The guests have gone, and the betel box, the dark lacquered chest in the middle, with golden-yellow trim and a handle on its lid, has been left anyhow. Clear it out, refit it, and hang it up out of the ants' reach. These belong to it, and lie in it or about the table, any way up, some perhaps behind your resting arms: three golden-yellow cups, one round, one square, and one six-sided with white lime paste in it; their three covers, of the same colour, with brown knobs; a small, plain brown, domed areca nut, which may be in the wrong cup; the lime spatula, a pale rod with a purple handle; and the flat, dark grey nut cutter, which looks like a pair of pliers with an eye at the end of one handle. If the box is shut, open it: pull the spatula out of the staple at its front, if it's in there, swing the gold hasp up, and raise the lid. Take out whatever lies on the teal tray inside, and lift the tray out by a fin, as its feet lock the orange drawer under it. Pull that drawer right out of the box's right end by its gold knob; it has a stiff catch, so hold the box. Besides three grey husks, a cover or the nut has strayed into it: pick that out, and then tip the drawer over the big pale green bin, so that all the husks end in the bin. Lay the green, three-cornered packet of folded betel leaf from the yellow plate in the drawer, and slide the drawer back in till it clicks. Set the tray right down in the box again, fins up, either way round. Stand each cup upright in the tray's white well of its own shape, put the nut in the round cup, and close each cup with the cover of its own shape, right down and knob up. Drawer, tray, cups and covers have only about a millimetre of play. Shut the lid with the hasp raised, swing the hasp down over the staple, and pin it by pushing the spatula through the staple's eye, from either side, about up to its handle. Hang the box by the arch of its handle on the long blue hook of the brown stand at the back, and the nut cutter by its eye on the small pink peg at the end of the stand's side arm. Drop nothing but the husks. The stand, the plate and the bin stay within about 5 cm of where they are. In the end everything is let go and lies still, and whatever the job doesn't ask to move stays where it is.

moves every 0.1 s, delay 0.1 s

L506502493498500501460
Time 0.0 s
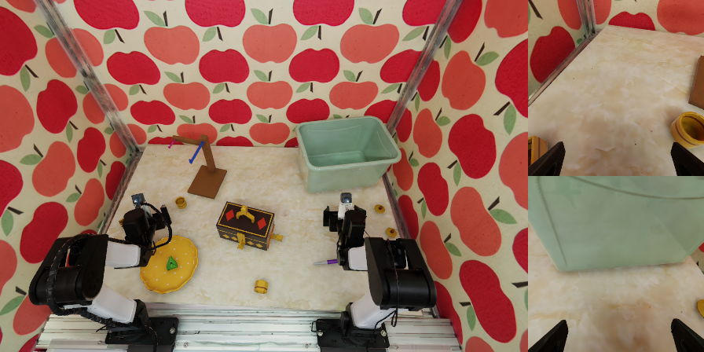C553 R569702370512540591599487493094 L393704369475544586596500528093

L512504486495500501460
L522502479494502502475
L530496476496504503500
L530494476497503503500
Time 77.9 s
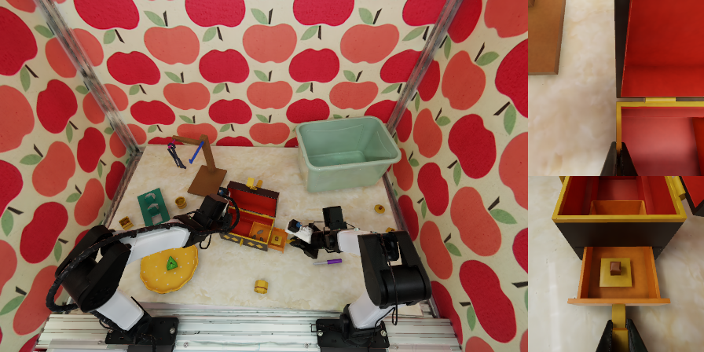C553 R524715340428566522529500596014 L463707362518578560596500471004

R525503473497495502490
R520503476497496502490
R517502479497496502490
R517501480497497502490
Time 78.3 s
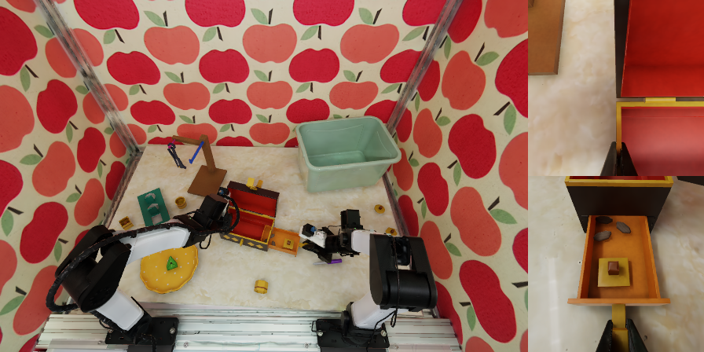C553 R535715337428566522529498596014 L463707362518578560596500471004

R515501482497498502490
R508501484496497502490
R506501488497498502490
R505501490497499502490
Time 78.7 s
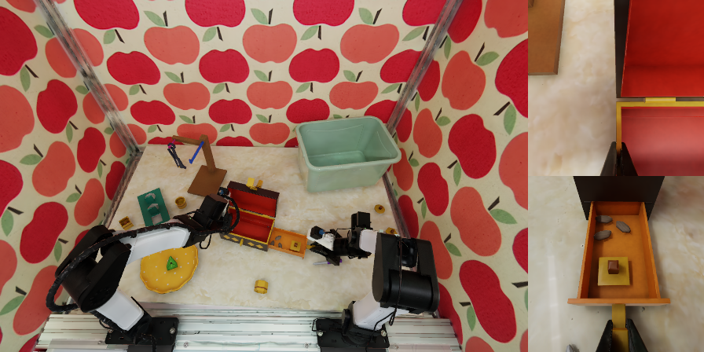C553 R539715336429566523529498596014 L463707362518578560596500471004

R505502492497500502490
R505502493497500502490
R505502494498500502490
R505502493497500503490
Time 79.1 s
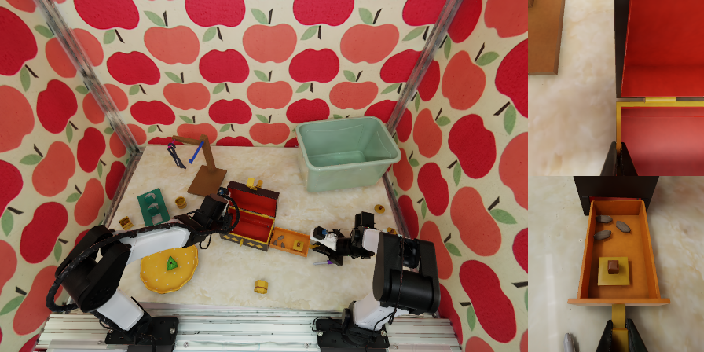C553 R542715336429567524529496596014 L463707362518578560596500471004

R502503491496500503490
R499503491495500503490
R497504490495499504490
R497504490495499504490
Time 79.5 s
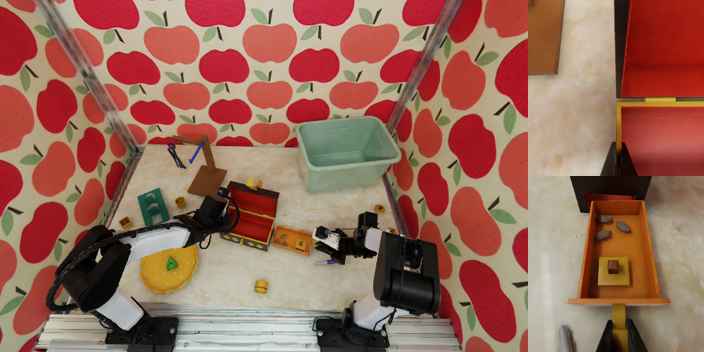C553 R544714337430567526529494595014 L463707362518578560596500471004

R497504490495499504490
R496504490494500504490
R496502491495500503490
R496500494497500503490
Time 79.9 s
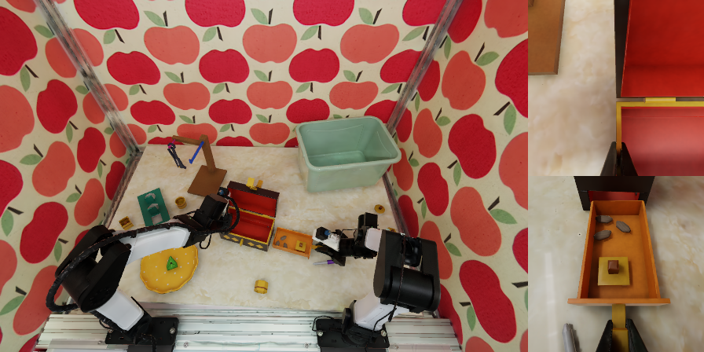C553 R544715335429567524529497596014 L463707362518578560596500471004

R497500496498500503490
R497500497
R498500498
hold
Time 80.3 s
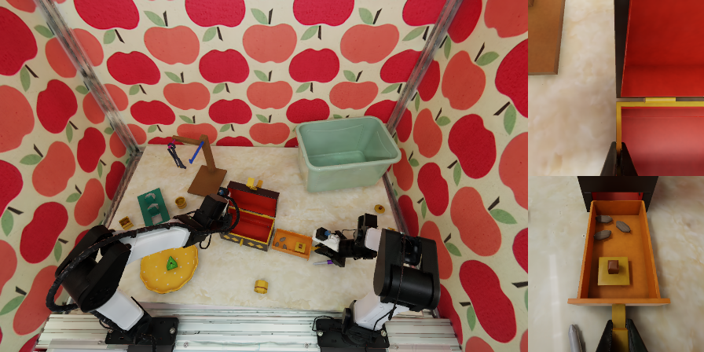C553 R543715334428566522529499596014 L463707362518578560596500471004

hold
hold
hold
hold
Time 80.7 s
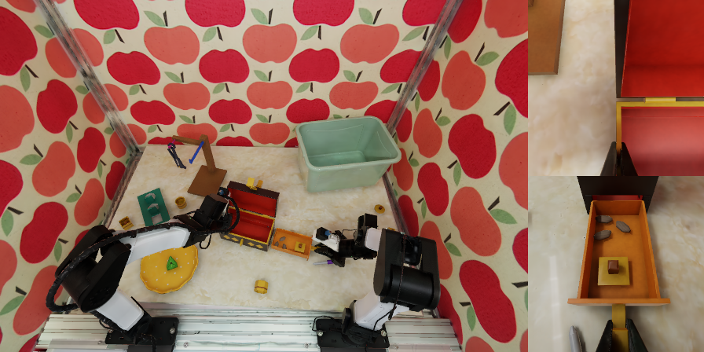C553 R543715335428565523529499596014 L463707362518578560596500471004

hold
R500493493497500500490 L500500500500500500517
R500484487494499501490 L500500500500499500517
R503470485493499501490 L501499500500500500513
R507458487494500500490 L502496504
R507463493497500499490 L503495505503501499500
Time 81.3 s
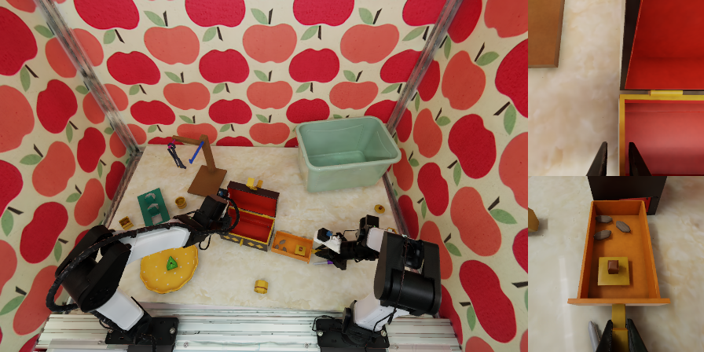C553 R544710331426565519530506595014 L462708361516580558596500472019

R504463489497499497490 L501487502501501500500
R501464484495499496490 L500479499500501501500
R496460479495500493490 L498470498499500501500
R492460475495500489490 L496464497499499501500
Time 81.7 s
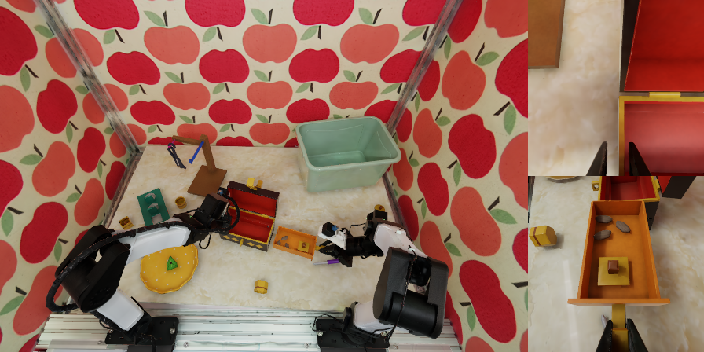C553 R544698329427565519530506595014 L462706361515581557596501472019

R487466476496503487490 L495470491496495500509
R485472482497505487490 L494482484492492499509
R482479487498510488490 L495489477488487497505
R479484492498513489490 L498489472485483496500
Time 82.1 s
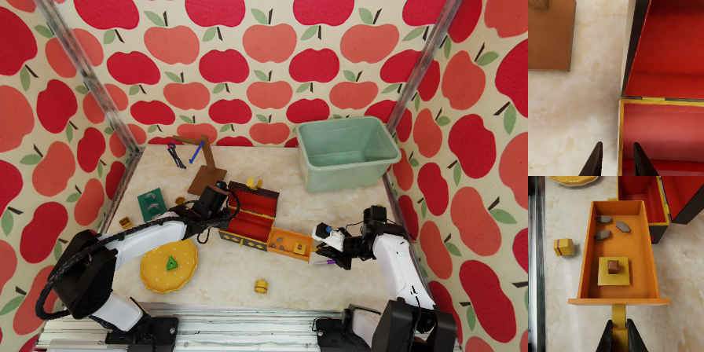C553 R537687322432571519529502596014 L462699359513584553598499478027

R474490495501516491490 L501484472484480494500
R471497499502520493490 L502481473484478493500
R470501503504521496490 L499486472483479494500
R468498510507522499490 L498491471482480495500
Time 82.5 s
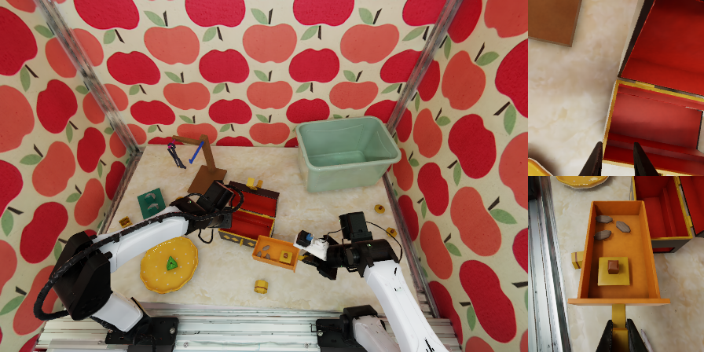C553 R526686314437575519532502595014 L464693354510588546600492495027

R475494518509522501490 L498496473484484497500
R473490520511521504490 L500498473484486497500
R468486520513520506490 L501499473483486497500
R467484519514518507490 L502498475484487496500
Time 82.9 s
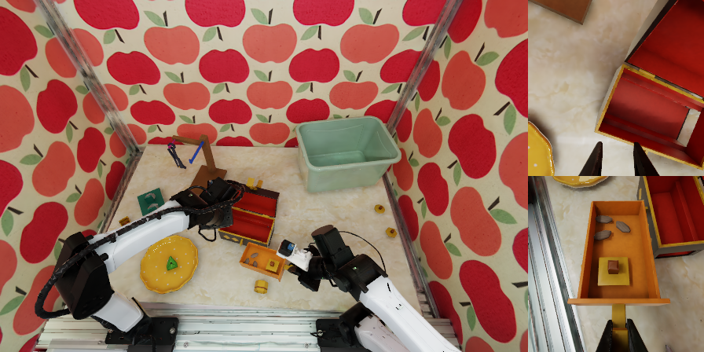C553 R516689309441578522538503592014 L464689350507593537598488513027

R463481516514517509490 L503497475485487496500
R461479517513517511490 L503497473484487495500
R461479516513516511490 L503498474484488496500
R457479514512514513490 L504498474483487495500
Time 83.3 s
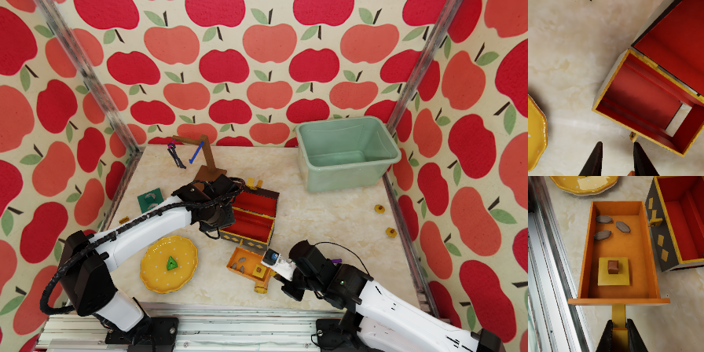C553 R506691305442577527541500591014 L466687346507596529595485528027

R454479513511513514490 L505499472483486495500
R456476514511511516490 L505500473484487495500
R454475517510509519490 L506500471482486495500
R450474519509506522490 L506500470480484494500
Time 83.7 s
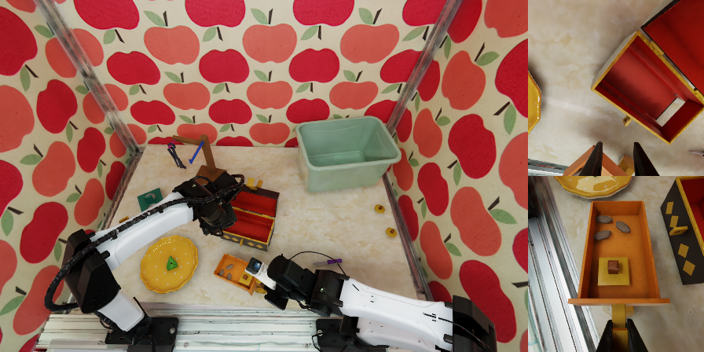C553 R495695301442577527542499591014 L468685341509598519589483543027

R458481532508508521490 L507501468478482493500
R467486541508509520490 L506502466478482493500
R475482538509509519490 L504503471482486496500
R483481536510509516490 L504502474483487496500
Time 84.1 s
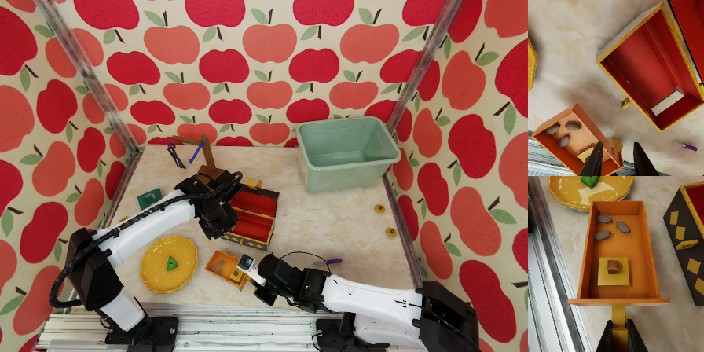C553 R489699306440574529546502589014 L470685336513599508580485558027

R486480532510508513490 L505501476484488496500
R490482531509508511490 L505501477485489495500
R491482528509507509490 L504501480487491497500
R489480521510505510490 L504501478486490496500
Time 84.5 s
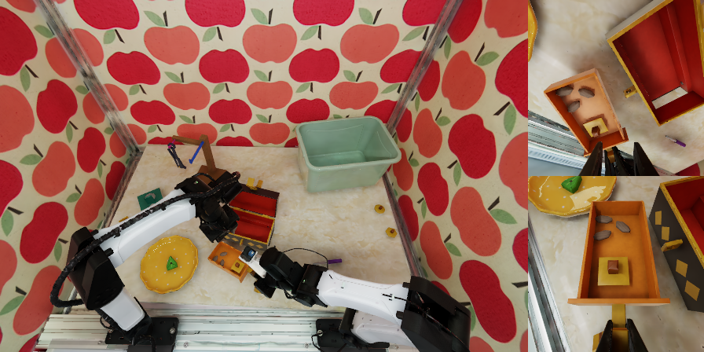C553 R490702312440573532551504586014 L471685333517598500572487568027

R487476518510504510490 L505501477484488496500
R487476517510503510490 L505501477484489496500
R487475517510504510490 L503502476484489496500
R487475517510504510490 L501502476485490497500
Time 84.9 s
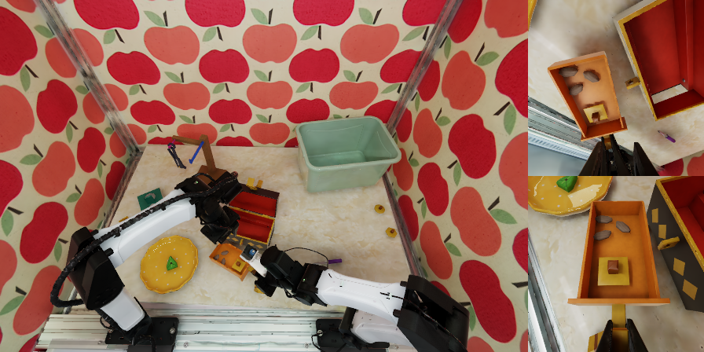C553 R490703312440573532551504586014 L473685331522597495564489576027

R487476517510504509490 L500503476484490497500
R488477516509504509490 L498504477486492498500
R490480513508503508490 L495505478487493500500
R491483510506502506490 L493505479489494501500
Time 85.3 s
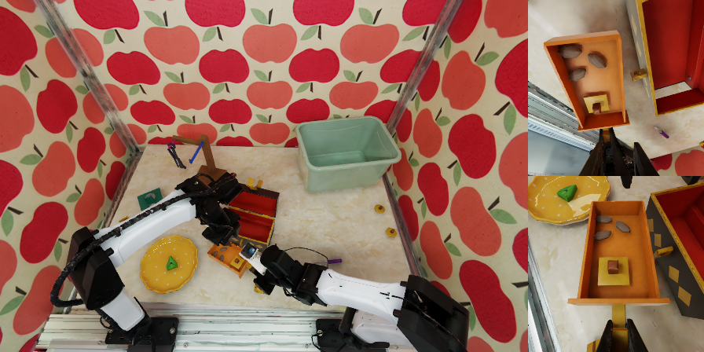C553 R488700315438569537552502585014 L475685328526596490556494582027

R493486507505501505490 L493504481490495501500
R495490504503501503490 L493503482491497501500
R496492502502500503490 L495501484493498500500
R498494501 L495501484493499500500
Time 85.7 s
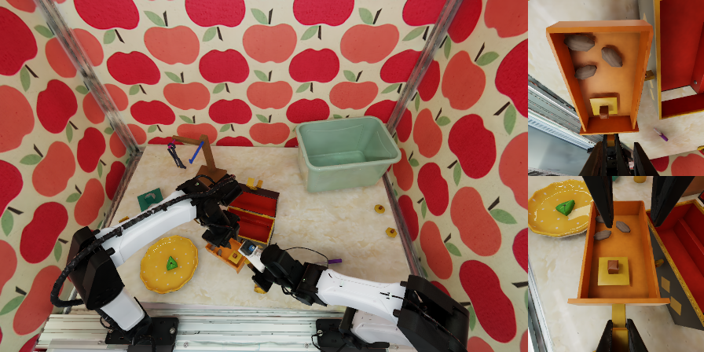C553 R487698317436566540554501584014 L475686327525596488553496585027

R498496500 L495500484493499500500
R499497499 L495500485493500500500
R499497499 L495499486494500500500
R500498500 L496498490496500500500
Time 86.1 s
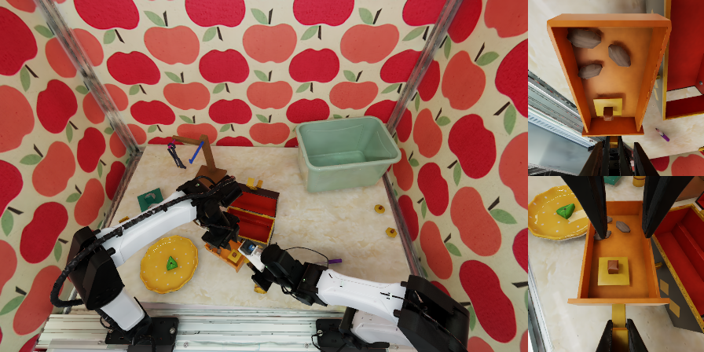C553 R487697317435565541554501584014 L474686325525596486553499585027

L497498493
L499498497
hold
hold
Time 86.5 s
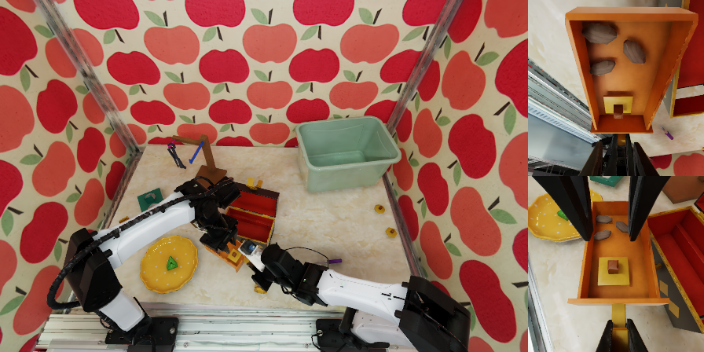C553 R487697317435564541554501584014 L473686323526595483553501585027

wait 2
L502505505500499499500
L504509508500499498500
L506517506
L507522504
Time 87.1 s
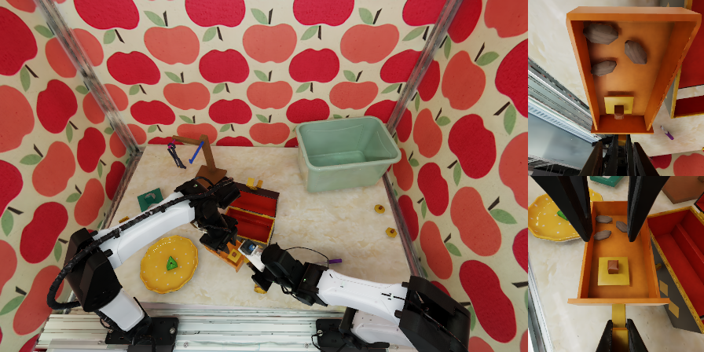C553 R487697317435564541554501584014 L473687323526595483552501585027

L506521503
L507519503
L508518503
L507519502
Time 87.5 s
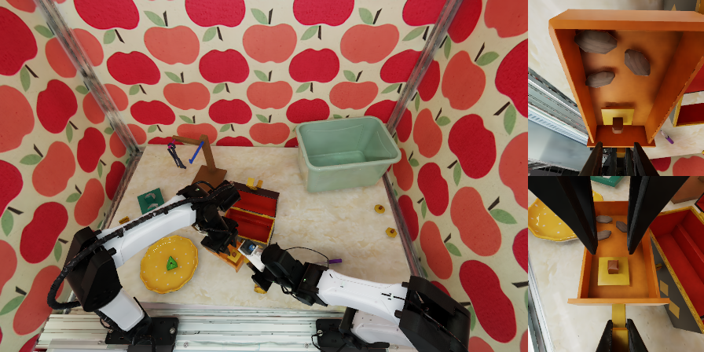C553 R487697317435564541554501584014 L474691323527595483552501586027

L507518501499500500500
L507515501
L506515500498500501500
L504515498
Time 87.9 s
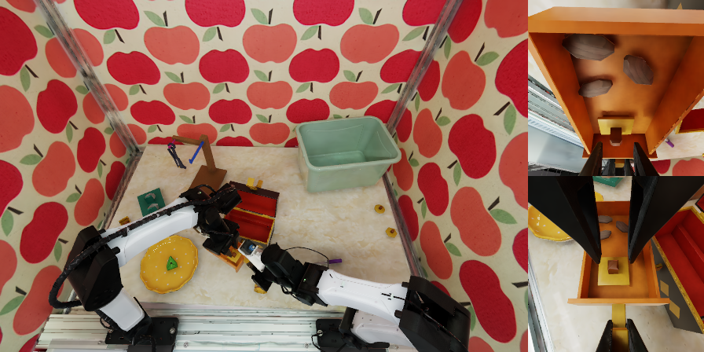C553 R487697317435564541554501584014 L474693323527595483551501586027

L503515496497500502500
L503513497498501502500
L503510499
L503509500
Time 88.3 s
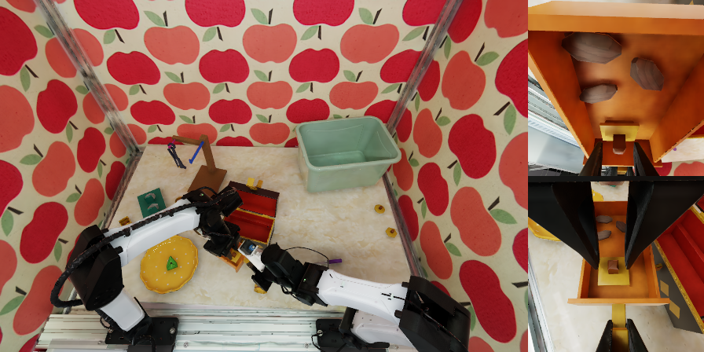C553 R487697317435564541554501584014 L474695322526595482551502586027

L503509501
L503509501
L502509501
L502507500
L501504500
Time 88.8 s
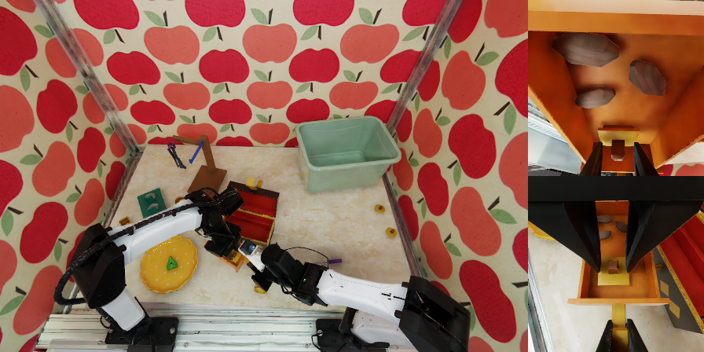C553 R487697317435564541554501584014 L475697322526595481551503586027

hold
hold
hold
L500501500500500500472
